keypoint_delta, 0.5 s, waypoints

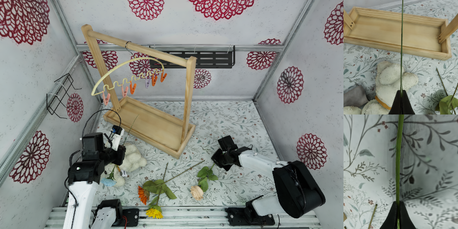R 248 868 385, -20 94 29, 71 34 -62, 3. L -216 659 354, 25 69 68, 94 -1 -33, 1. Camera 891, 0 77 64, 100 0 0

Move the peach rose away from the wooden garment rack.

R508445484484493516522510483 L500500500496500502504500499
